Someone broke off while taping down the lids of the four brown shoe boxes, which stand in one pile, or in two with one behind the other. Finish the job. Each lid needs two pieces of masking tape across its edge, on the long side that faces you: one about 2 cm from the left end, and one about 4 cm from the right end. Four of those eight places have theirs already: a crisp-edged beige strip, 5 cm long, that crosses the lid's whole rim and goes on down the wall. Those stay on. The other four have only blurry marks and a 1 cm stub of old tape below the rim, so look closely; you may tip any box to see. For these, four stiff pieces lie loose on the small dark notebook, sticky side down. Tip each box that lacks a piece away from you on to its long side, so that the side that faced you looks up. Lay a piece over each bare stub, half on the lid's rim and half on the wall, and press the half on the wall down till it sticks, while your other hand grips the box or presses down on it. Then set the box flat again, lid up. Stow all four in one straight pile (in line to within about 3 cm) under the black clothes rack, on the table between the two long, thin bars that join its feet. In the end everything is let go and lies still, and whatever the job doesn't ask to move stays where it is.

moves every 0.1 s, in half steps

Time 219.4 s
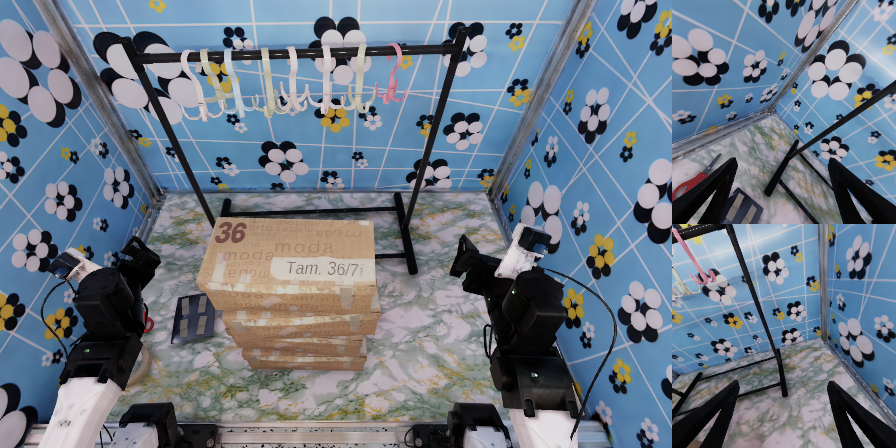C551 R566632348510515598596524486092 L388647355455518588568443546092

R492496499503494492460 L506494500503508511460
R484492497508488484460 L512490502503518522460
R477492494513482475460 L517488499508526534460
R470490494517478468460 L521486501509530543460
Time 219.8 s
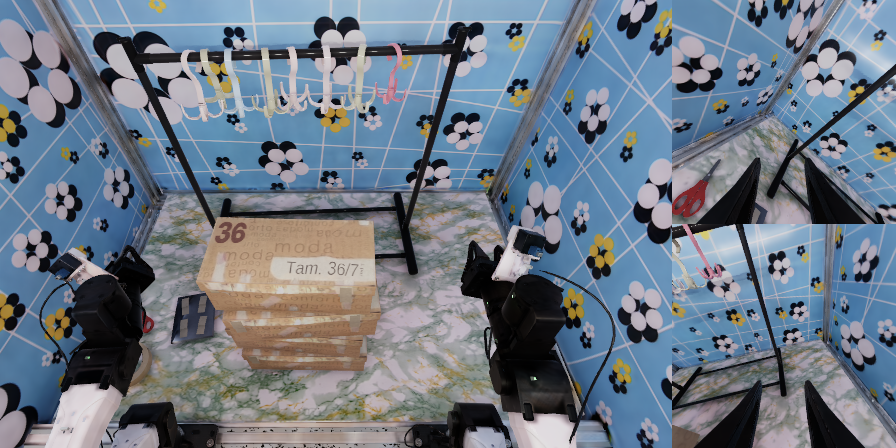C551 R565633348506514599598518491034 L388647354460513591575449541035

R466484495520476465460 L528482499511532548460
R464478494523474463475 L532474500513532549475
R462476494523474463493 L534468499517532550493
R463476492525474464500 L535468497517532550500
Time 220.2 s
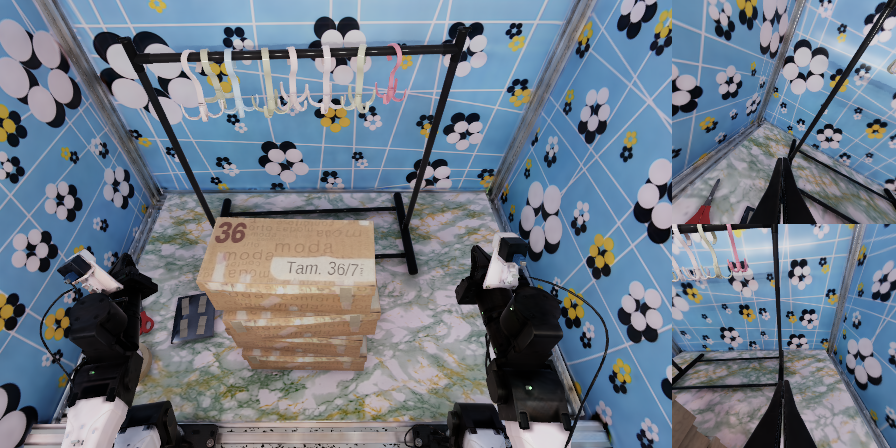C551 R561633347498508600600505502000 L391646354469503595588462529000

R463476492525474464500 L537468496518532552500
R461478491525474464500 L542466495518532552500
R461476491525474464500 L544466494518532552500
R461478489525474464500 L547466490518532552500
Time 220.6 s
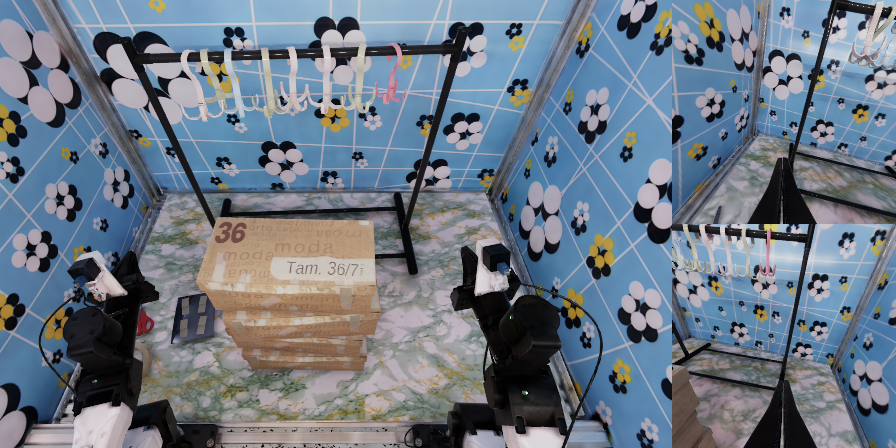C551 R555632346484501599598487516000 L395643353485489598598484513000

R461478489525474464500 L548468489518530552500
R464480488525476464500 L551470487518530552500
R462482487527476465500 L551474485518530552500
R462482487527476465500 L550478483518528554500
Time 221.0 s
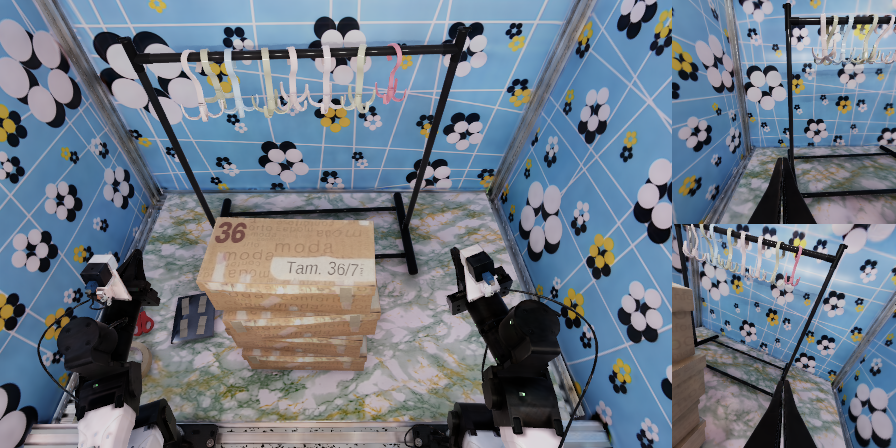C551 R549631344471496596592470526000 L401639351501480598600506500000

R463484486525476464500 L552480482516528554500
R465484486525476464500 L552482482516528554500
R465486486525476464500 L551486481514528553500
R465490486525476464500 L550490483514526553500
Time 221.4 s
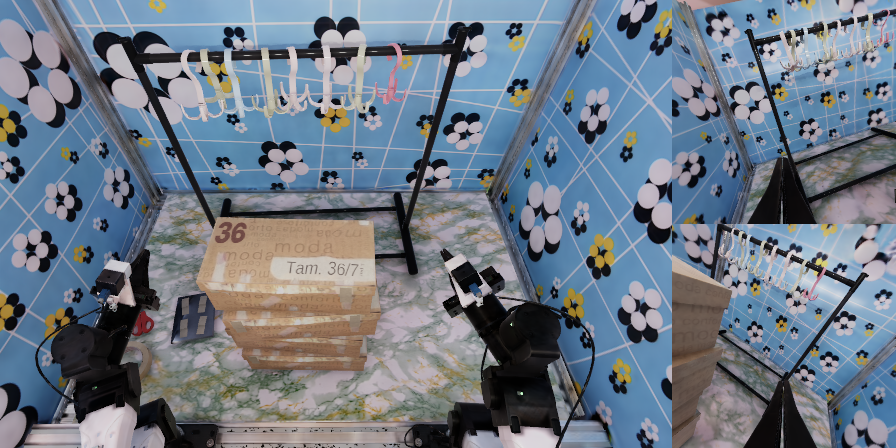C551 R544630343459492591582453533000 L407636349518476595595530489000

R462492487523476463500 L550496483512526552500
R464494488521476463500 L547500484512526552500
R465498491520476465500 L543502485510526552500
R465496491520476465500 L540502486510526552500
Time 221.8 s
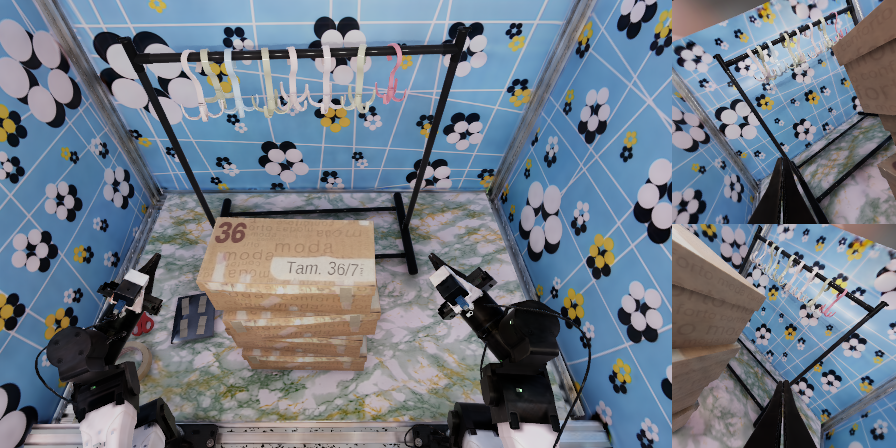C551 R539630341447493584569438538000 L413637347536478591583553480000

R466492489522478465500 L540500486510526552500
R468490487522478465500 L541492484512526552500
R466486487522476465500 L539486483512526552500
R466484487522476465500 L537490485511526550500
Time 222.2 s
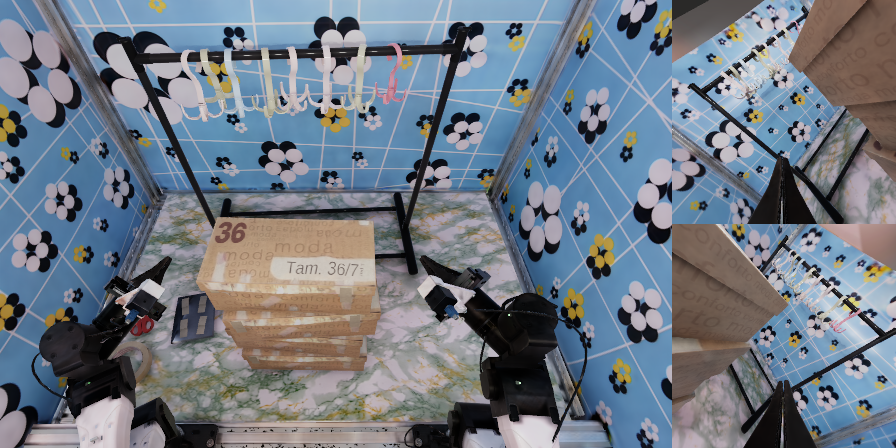C551 R535630340438496578554425538000 L419636345552483584564573475000

R465488486520476465500 L534498488510528547500
R465492486520474465500 L531504489508528545500
R466496487518474464500 L528502490508528545500
R468498487518476466500 L527498488509528543500
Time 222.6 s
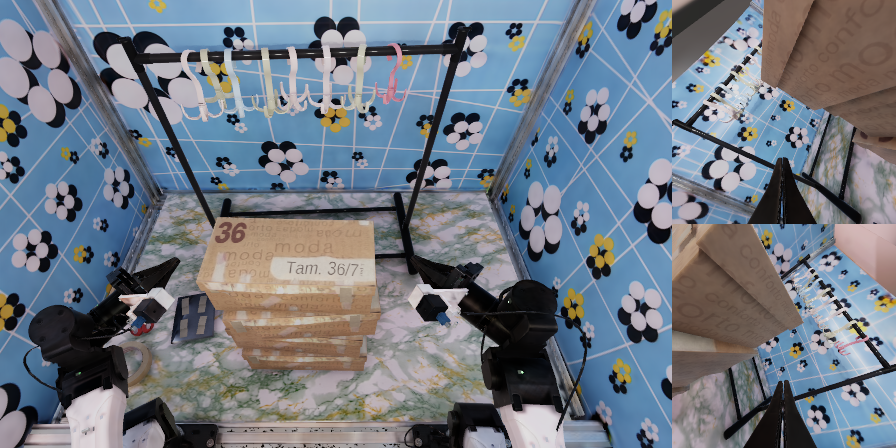C551 R530629339429500571536414536000 L424634343565492575542587473000

R467500485516476465500 L529494489511528542500
R465500484516476465500 L529498489510530539500
R469502485516476465500 L534500486511530537500
R470504488515478467500 L537500483510530535500
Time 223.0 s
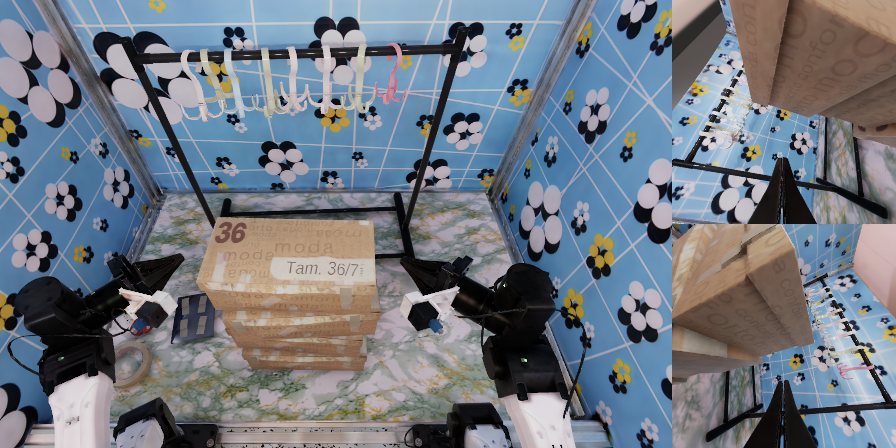C551 R525628338422507562518407532000 L427631342575501567519596478000

R478508489510484476500 L528506484506522525500
R482504490508486482500 L524506485503516518500
R488500492506490487500 L519506487500512513500
R490496492506490489500 L519498487499512510500
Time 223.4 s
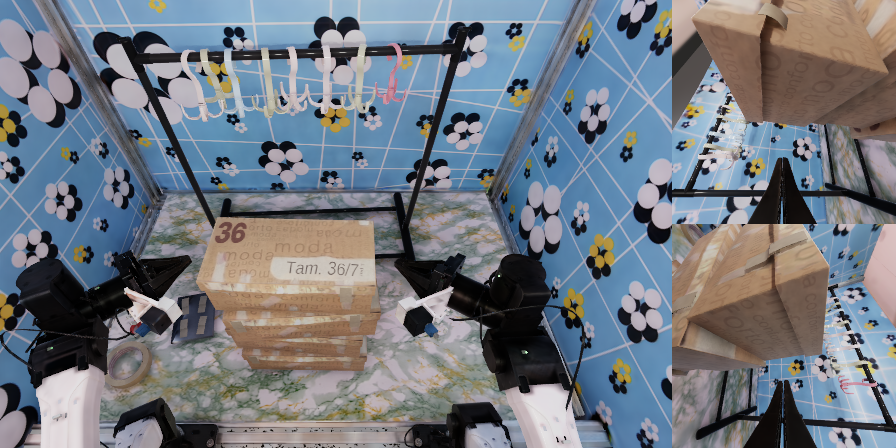C551 R523629337419511558507404529000 L431630341579506561507598481000

R488494492505492491500 L514492490499510508500
R488494492503492492500 L513492492499510508500
R488494492503492492500 L514494490498510506500
R493494496503494492500 L516492490498510506500
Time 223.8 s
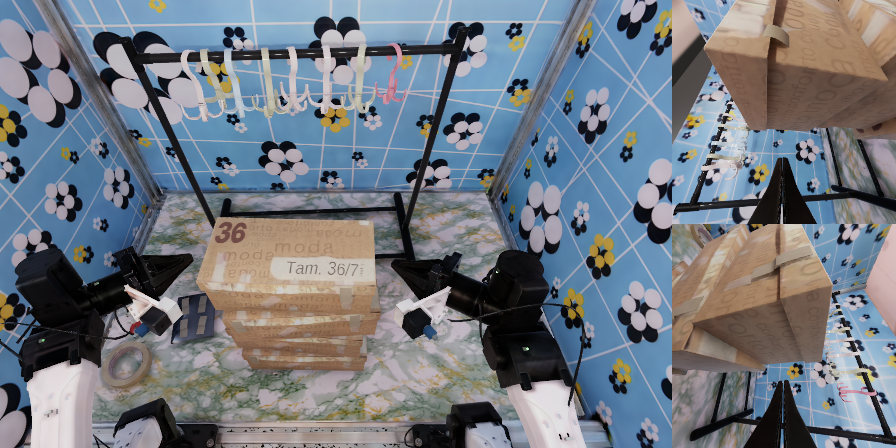C551 R522628336418513556503404527000 L432628340581508558501599484000

R494496498502496494500 L511498491497506503500
R495496496 L506500494496504501500
R497496497 L503502497
R497496497
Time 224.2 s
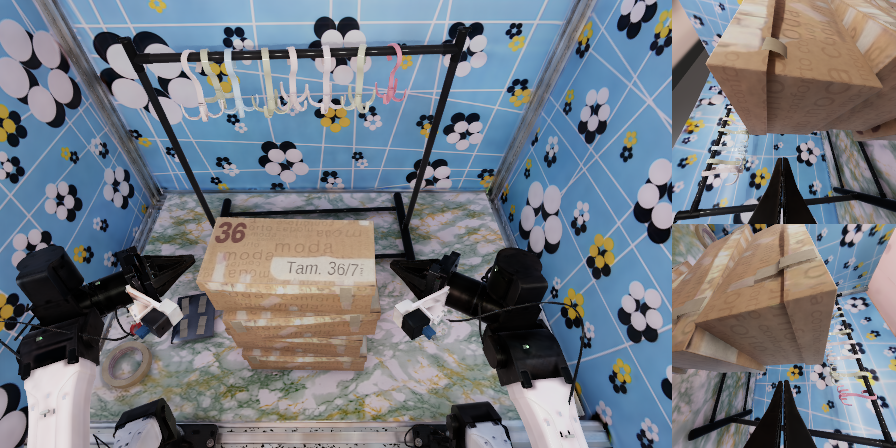C551 R521628336417514555501404526000 L434628339582510556499599485000

R499494497
R499494497
R498496499
hold
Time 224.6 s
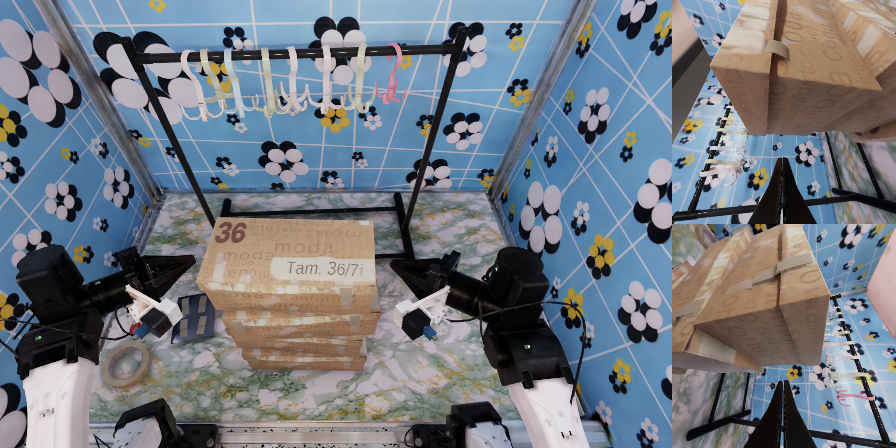C551 R521628336417514554501403526000 L434628339582510556500599483000

hold
hold
hold
hold
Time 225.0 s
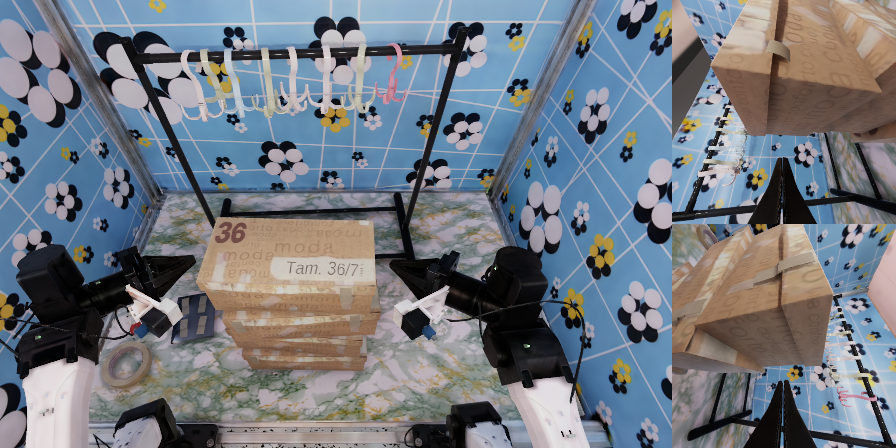C551 R521628336417514554500404526000 L434628339583510556500598482000

hold
R492502504502502501500 L511504504499496502500
R482506509502506501500 L525508508501494503500
R468510508 L539510504502492501500
R461514510499506502500 L544514502501492498500
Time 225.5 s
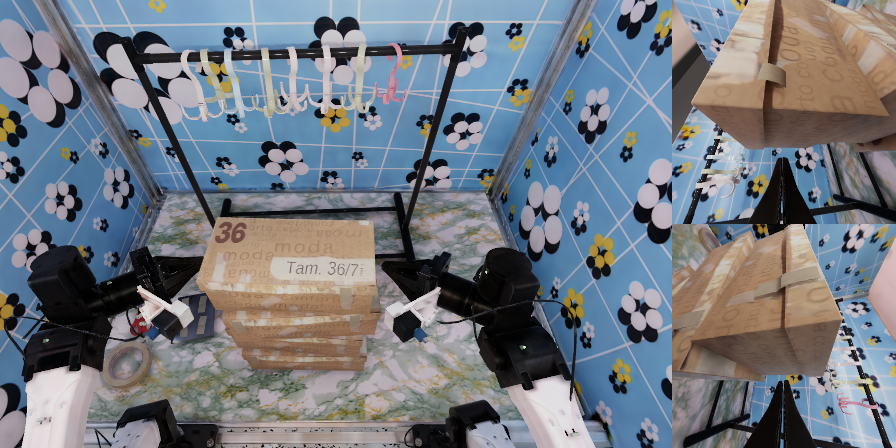C551 R516628335416515553499403525000 L440628338584511554498599483000

R469514511499506502500 L532514504499492496500
R477510513499506504500 L521510507497492497500
R484508510499502504500 L513506504497496497500
R481508500497496503500 L517506493497504495500
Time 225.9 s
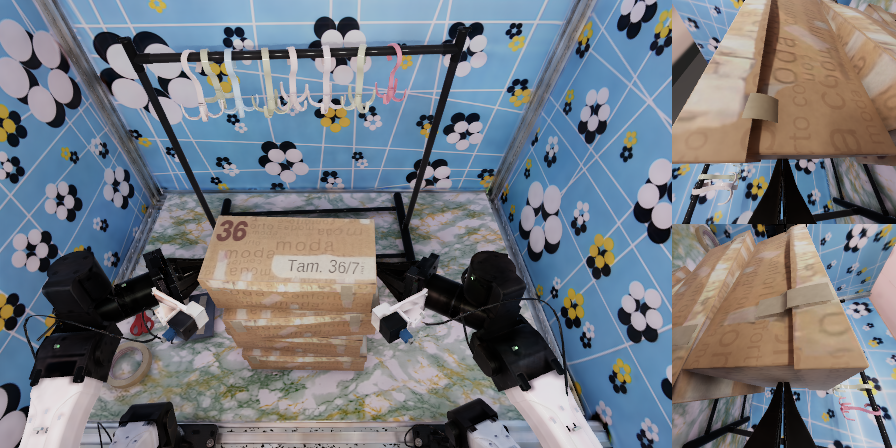C551 R513629335417515554499403525000 L444629338582511556498599483000

R474508483496482505500 L524504472498518493500
R464508469496470507500 L532502454498532493500
R463506465496468507500 L534498448498534493500
R462504462496466507500 L535496444498536493500
R461472460499466508500 L537468440501536492500
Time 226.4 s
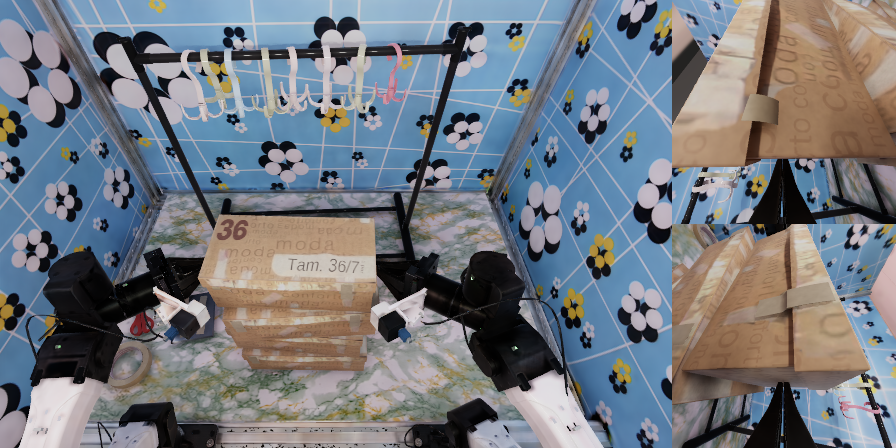C551 R513629336418515555499403525000 L444629339582511557499599483000

R462440456503468509500 L536438436504536493500
R462442456503468509500 L536440436504536493500
R462452456505468510500 L535448438509538492500
R462480456501466509500 L536476442504538493500
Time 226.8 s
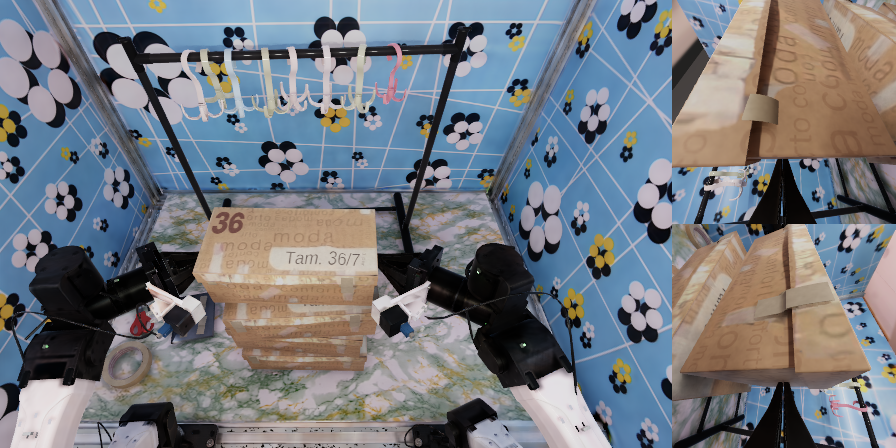C551 R513622335418513556500403523000 L444623338581510557499599484000

R461492458497466508500 L535486444502538494500
R461490460499466508500 L535484444503538492500
R463488460499466508500 L535484444504538493500
R463488460501466509500 L535482444504538493500
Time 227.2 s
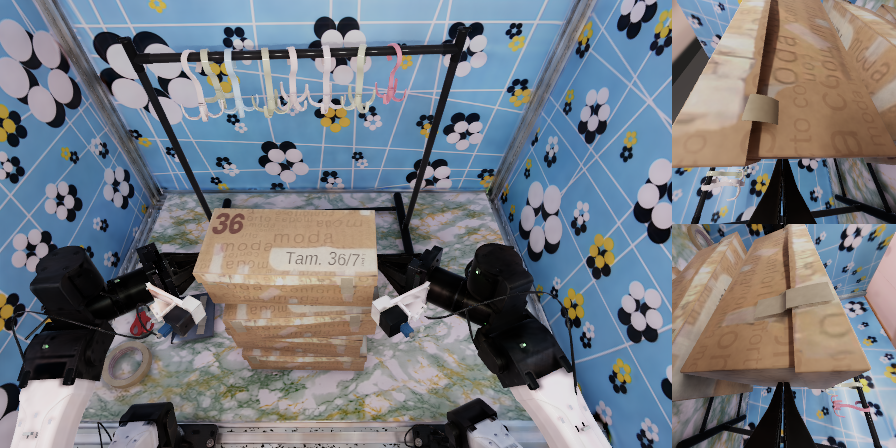C551 R513623335418514555500403525000 L444624338581511557499599483000

R461488460502466507500 L535482444504538493500
R463478452489468507500 L534468435494538492500
R463470446477468505500 L535454427484536492500
R464426444466466508500 L535412425473536491500
R464396444459462510500 L537380428467534491500
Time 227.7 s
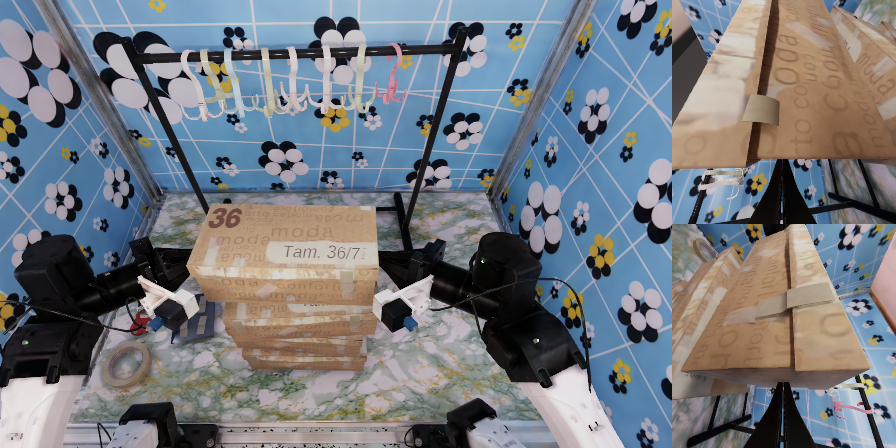C551 R513615333418518554500405532000 L443616336581515557500597474000

R466416474459462510500 L544404462467534491500
R470458501459458510500 L551448494465534491500
R472498520459456510500 L555488518461534489500
R468508532456456513500 L556496533461532489500
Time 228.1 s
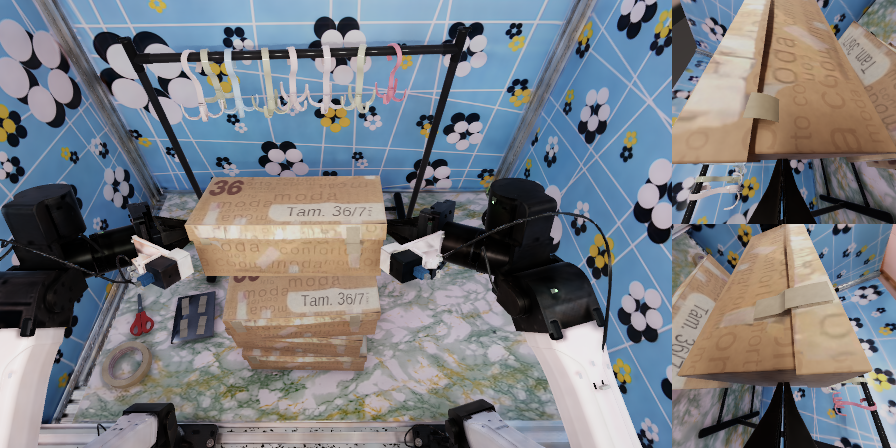C551 R515607342418527551501412548000 L446608343582525552499591458000

R467498529461456515500 L558482536466532489500
R465484516469456517500 L559472524473532487500
R462478513470456520500 L561468518475532485500
R461470508469456523500 L566466518476532484500
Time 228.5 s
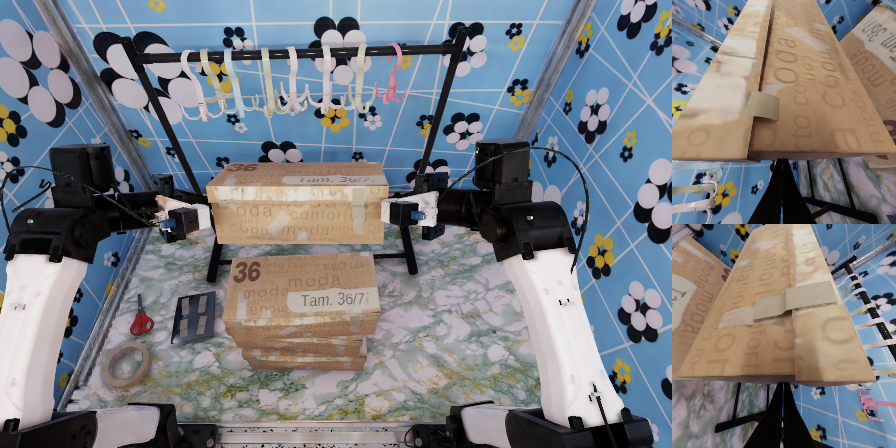C551 R517609358419537546501423564000 L448610358581535546499581442000

R460470508471456524500 L568468518474532483500
R458478513468458525500 L570478523474532483500
R453484514468458527500 L572484524472532482500
R452484511470460528500 L573486520474532483500
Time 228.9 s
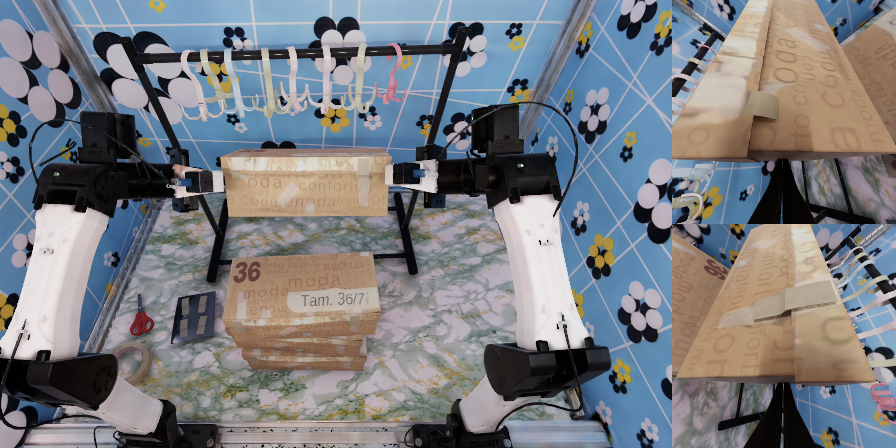C551 R520610371419543540501433574000 L451610371581541542499573431000

R447510489472460529500 L571510496475532481500
R444534465473462531500 L566536471475532479500
R439534448477462530500 L564536454480532479500
R440530446479464533500 L563534451482532477500
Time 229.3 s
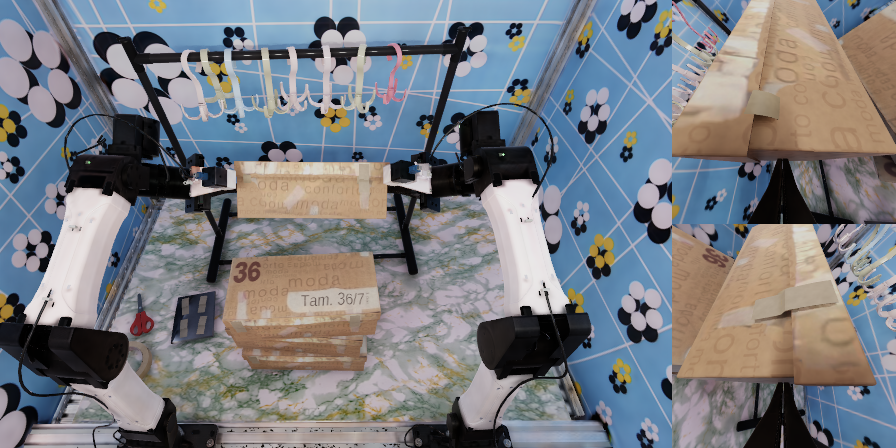C551 R520622376419549532501446584000 L451621376581548535499560420000

R440514446484466535500 L563522451487532477500
R440514446484466535500 L561520449487530475500
R439518450482468536500 L563524451484530473500
R439520455479470537500 L563526456482528473500
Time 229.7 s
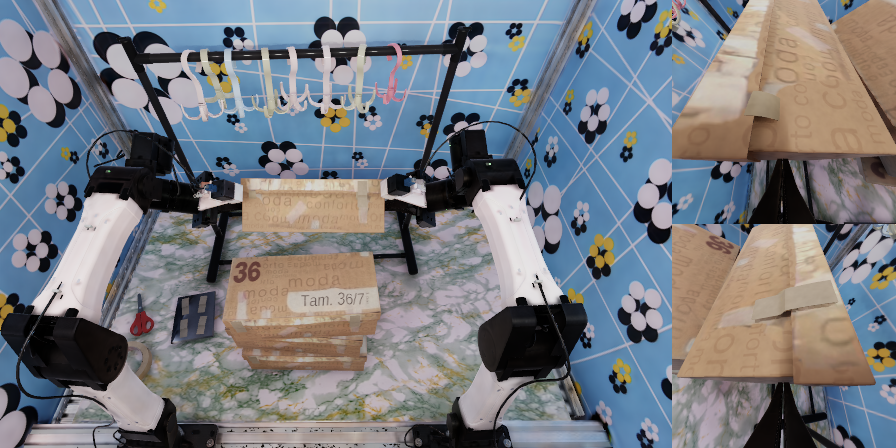C551 R520636375419553524501459591000 L451635375580553528499548412000

R440528459477470539500 L562530459480528472500
R439504461483472539500 L563512462487528470500
R440512465481474538500 L564520466485528470500
R439522467477474539500 L564532471479526468500
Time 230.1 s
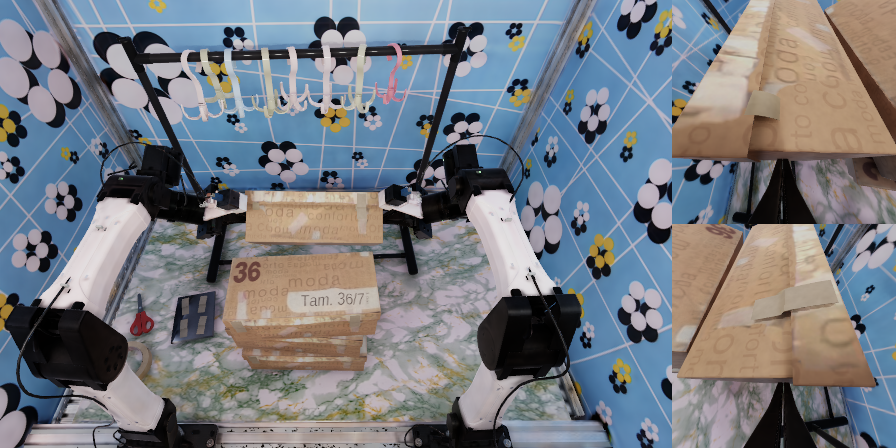C551 R520646374419555519500468595000 L451644374580556523499540408000

R439540469470476539500 L564550471473526468500
R441522470476476541500 L564532471477526467500
R439520469476478541500 L564526471477524467500
R439520469475480542500 L565526469476522465500
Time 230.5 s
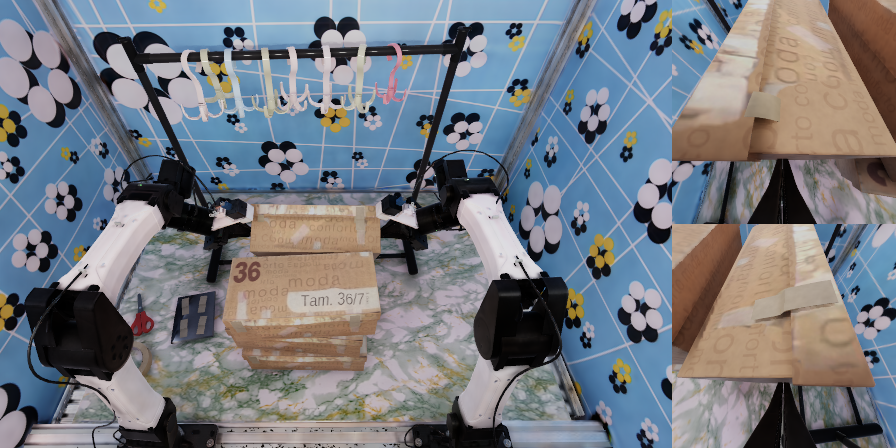C551 R520658374419557511500481598000 L451657375579559516499527404000

R439528467471480543500 L564534466474522464500
R439542469465482541500 L564546466468520462500
R440542472465484543500 L564546471468520462500
R441534470467486544500 L564538471469518460500
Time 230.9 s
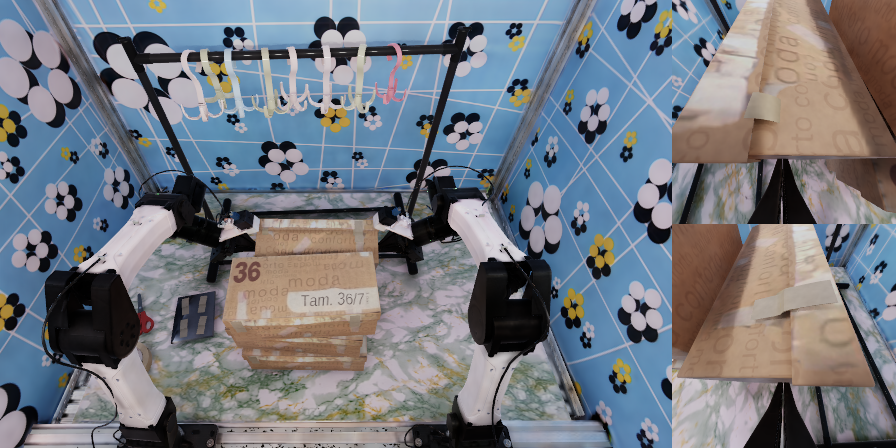C551 R520673374419558502500496600000 L451671374579561507499512401000

R440534472467488544500 L564538473469516460500
R439534474465490543500 L564538473467514460500
R439532475467492544500 L564536473467512460500
R441534476467494544500 L563538475468512458500
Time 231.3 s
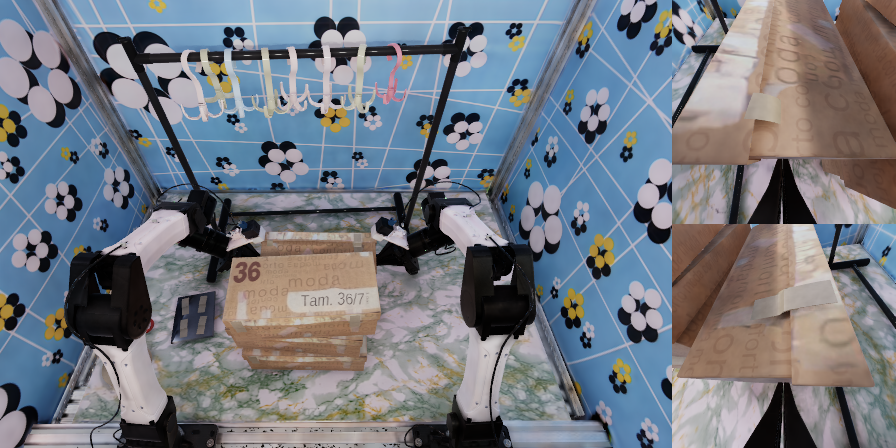C551 R520687374419558493500511599000 L451685374578562498500497400000

R440536478467494542500 L563538475470510458500
R439530480469496542500 L563534477472508457500
R439524480475496542500 L562526478478508457500
R439516482484498543500 L561518480485506457500
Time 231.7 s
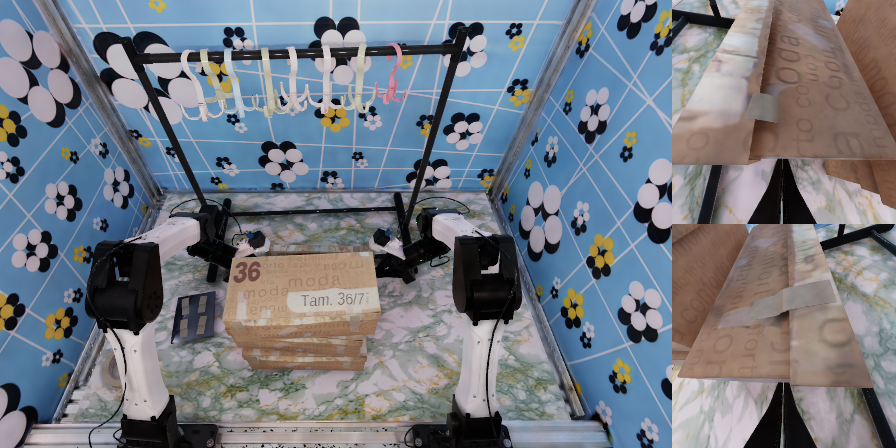C551 R520699373419557487500522598000 L451698374578562492500487401000

R446512480487500538500 L553514480489506463500
R454512479489500534500 L546514477490504467500
R470506484489500526500 L533504482492502472500
R481512487491500516500 L520510485493502483500
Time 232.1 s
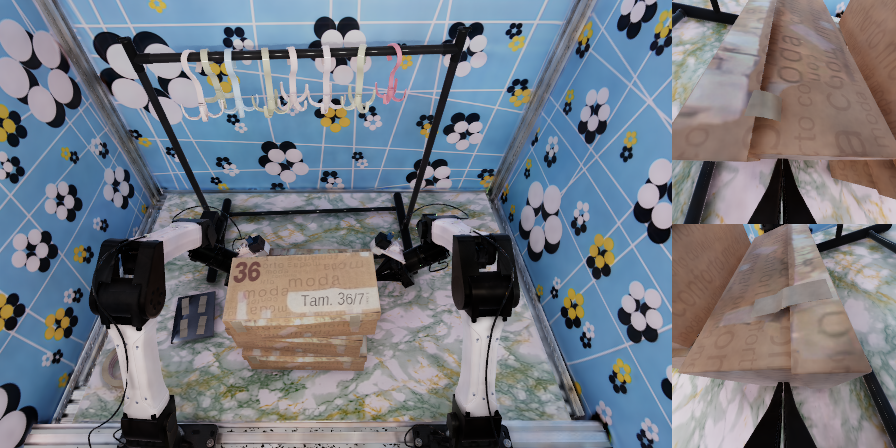C551 R520703373416553487500524597000 L451703374580559491501485401000

R493516489492500510500 L506514487493502489500
R503516491494500506500 L497518491494502494500
R508516490492500504500 L490518491495500496500
R513510492492500504500 L485508495
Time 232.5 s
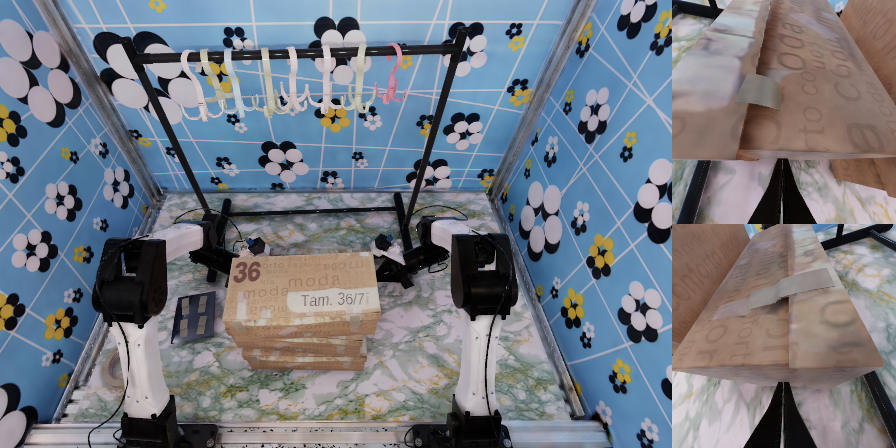C551 R520705373416553487499523597000 L451705374580559490500484401000

R517504493495502503500 L484500497499500497500
R519500494495502503500 L480500497
R523498493492502504500 L478498497
R523496493492502504500 L478500497496498499500
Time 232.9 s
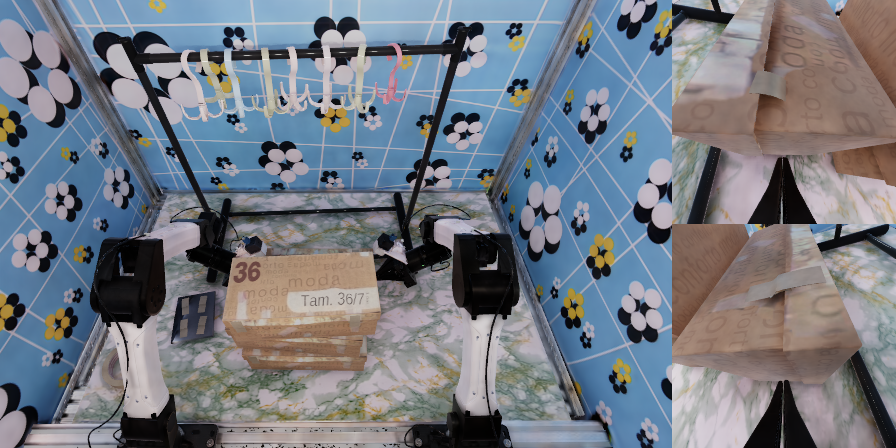C551 R522704375416553489499519598000 L449704375580559492499487401000

R521496492491502503500 L477500494
R518502485489502503500 L482502492
R510504482486502504500 L488502492
R506506481486502504500 L493504489494500498500
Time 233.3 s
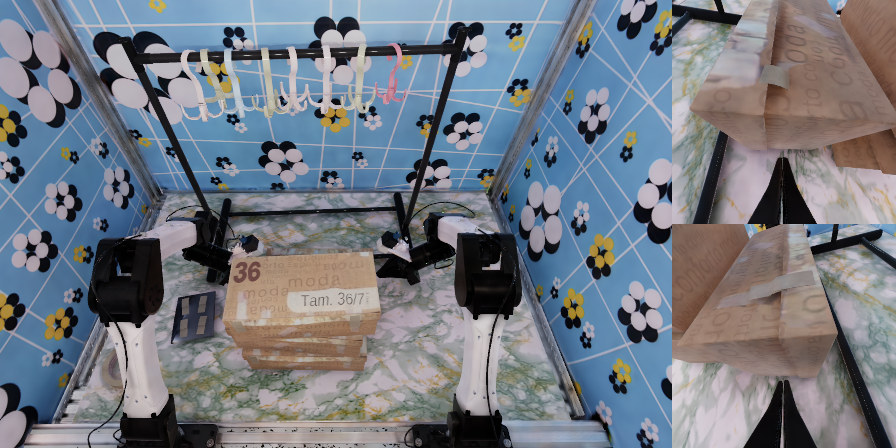C551 R524703376416553490499518598000 L447703375580559493500488401000

R506506483486502504500 L493506489494500498500
R506506483486502504500 L493506489492500497500
R506506483486502504500 L493506489492500497500
R505504485489502503500 L495506490492500497500
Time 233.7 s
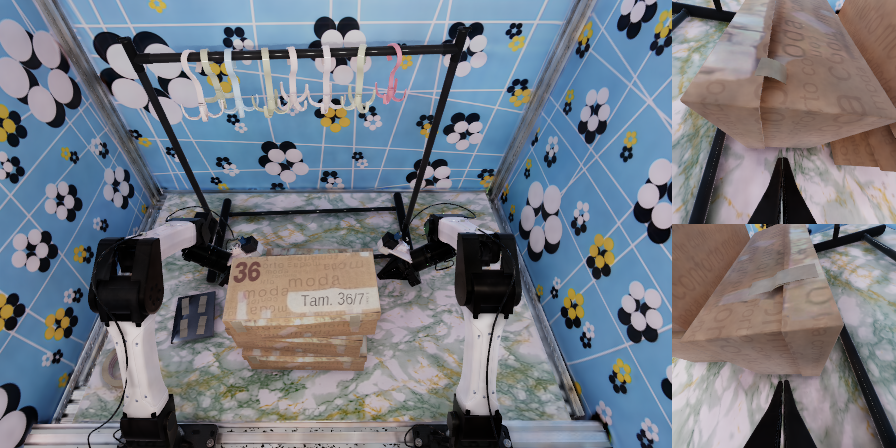C551 R525704375416553488499521598000 L447704375580559491500486401000

R501500490491502503500 L498502493
R498498493495502503500 L501498496
R497500495
hold
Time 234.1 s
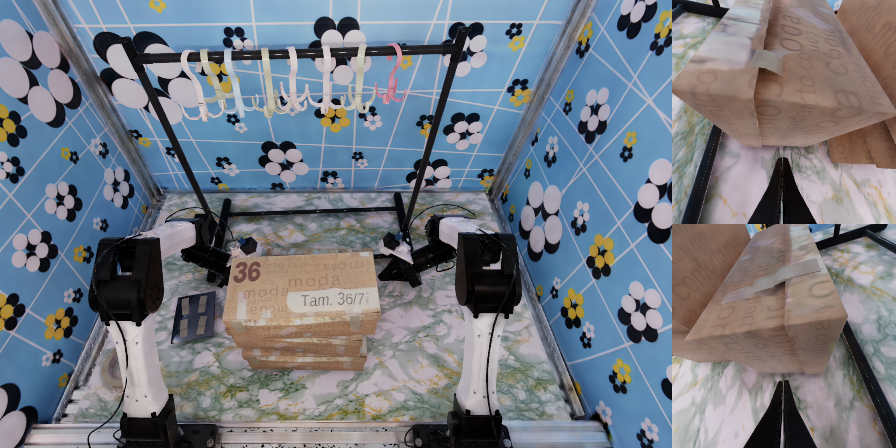C551 R525704374416553487500523597000 L446704374580559490499485401000

hold
hold
hold
hold
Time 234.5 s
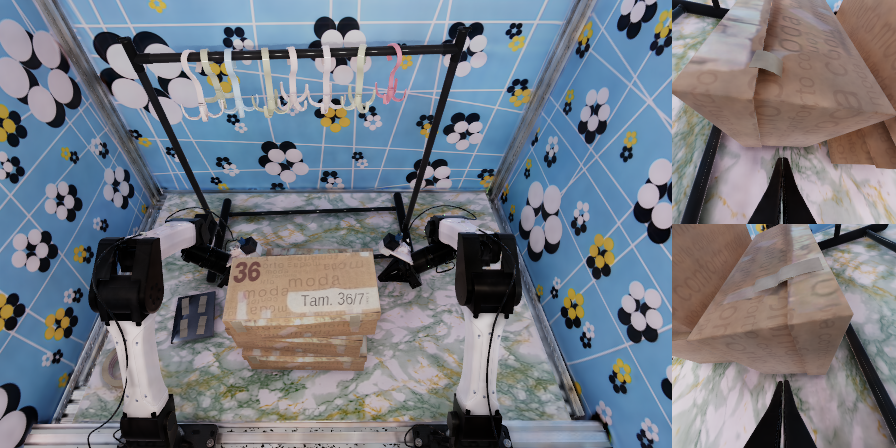C551 R525704373415552487500524597000 L446704374580559490499485401000

hold
hold
R509474492493506502500 L487504500499488504536
R520448485484510503500 L475508498497478509536
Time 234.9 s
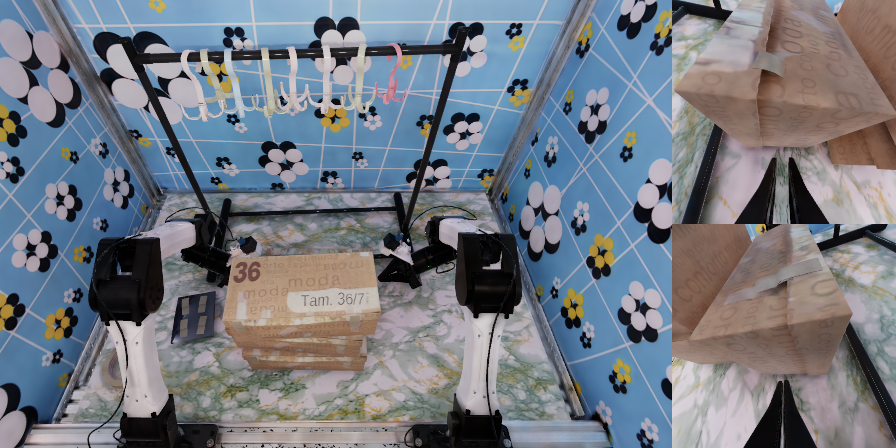C551 R525704373415551487500525597000 L446704374581558491500485401011

R521420482478518503500 L464508488493468515524
R516394482480522504500 L459498484496464520500
R507382485484522505500 L457490490499466521500
R486386485485522506500 L457494490499466523500
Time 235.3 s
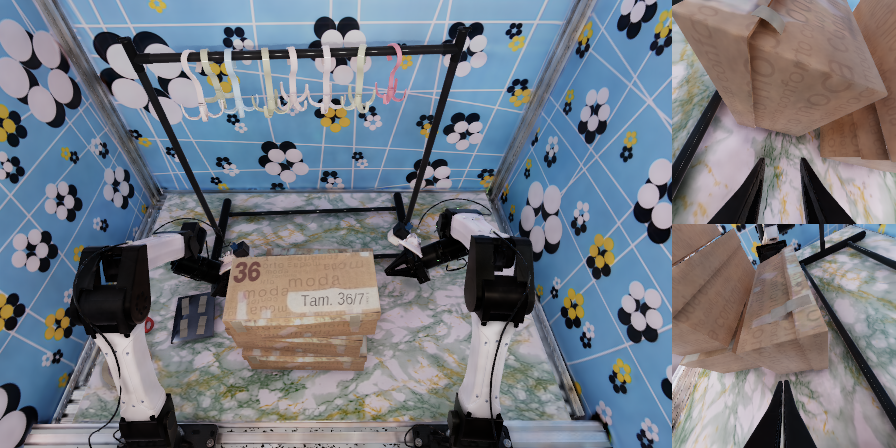C551 R528692372413548492510534594000 L441705370578562500517478404035

R470396488483524507500 L454500487497464522500
R461412489485524508500 L458504482495466522500
R441438489489522509500 L454502480494464523500
R422464487492520512500 L453502482494462525500
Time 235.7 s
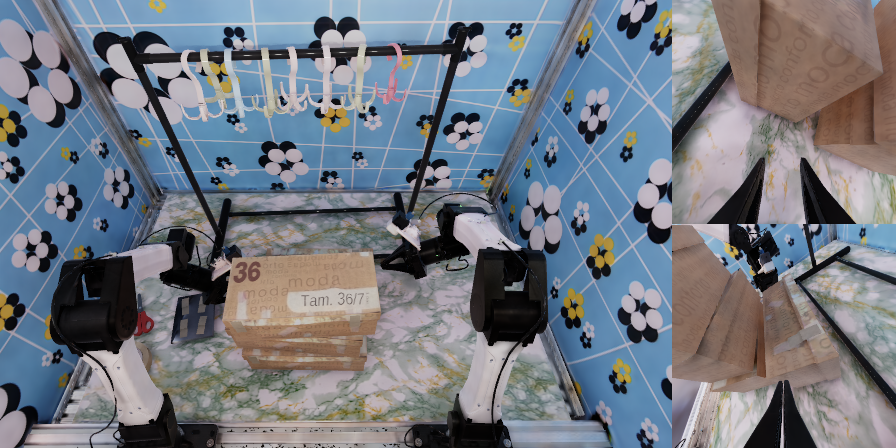C551 R524681369411545497519542589000 L436706366574567507532475409035

R429482491494516511500 L456502486496466524500
R457500503502510507500 L454502485494462525500
R484510511509504503500 L449504481493458527500
R496518511513502500500 L443506475491452528500
